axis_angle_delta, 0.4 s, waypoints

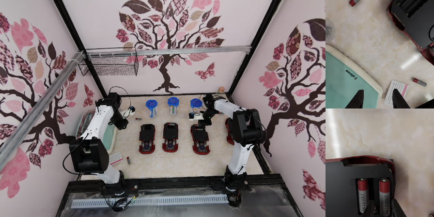R 362 -207 77, 2 28 -96, 100 -8 0, 23. L 310 304 181, 18 0 -98, -70 -70 -13, 39. Camera -150 49 860, 65 0 -76, -3 -100 -3

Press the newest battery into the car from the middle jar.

right position: 0.4 0.4 1.2; rotation: -0.02 -1.00 0.00 0.7; gripper: 0.0
left position: 0.0 0.0 0.0; gripper: 3.9
